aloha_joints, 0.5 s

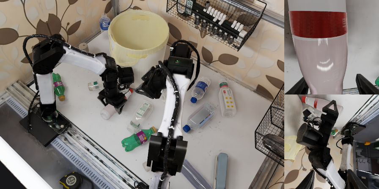R joints 28 95 107 -85 -45 109, 233 -43 321, -15 72 -68, -96 -26 -6, 50. L joints -37 102 62 -54 12 -40, 207 105 45, -18 -14 -97, 8 -99 13, 73. Camera -203 -398 1065, 45 36 -82, 63 -77 0
[-0.640, 1.772, 1.079, -0.939, 0.218, -0.694, 0.79, 0.493, 1.665, 1.870, -1.477, -0.779, 1.897, 0.54]

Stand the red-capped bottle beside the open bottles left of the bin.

[-0.632, 1.800, 1.060, -0.937, 0.214, -0.686, 0.15, 0.493, 1.665, 1.870, -1.477, -0.779, 1.897, 0.54]
